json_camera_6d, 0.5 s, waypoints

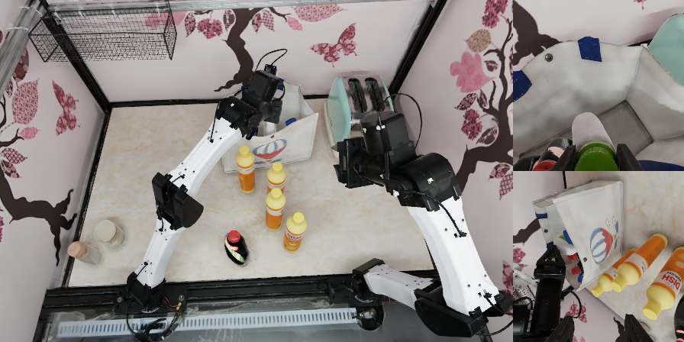R 186 -32 708, -30 -17 94, 9 98 20, 41. L 38 -196 924, 26 -30 92, 95 25 -18, 30. Camera 962, -2 -50 -87
{"right": {"position": [0.186, -0.032, 0.708], "rotation": [0.950, -0.142, 0.279, 0.086, 0.975, 0.204], "gripper": 0.041}, "left": {"position": [0.038, -0.196, 0.924], "rotation": [0.176, -0.919, -0.353, 0.950, 0.253, -0.185], "gripper": 0.030}}

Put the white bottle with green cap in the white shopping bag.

{"right": {"position": [0.186, -0.032, 0.708], "rotation": [0.949, -0.143, 0.280, 0.086, 0.975, 0.206], "gripper": 0.042}, "left": {"position": [0.038, -0.183, 0.979], "rotation": [0.134, -0.940, -0.314, 0.978, 0.177, -0.112], "gripper": 0.000}}
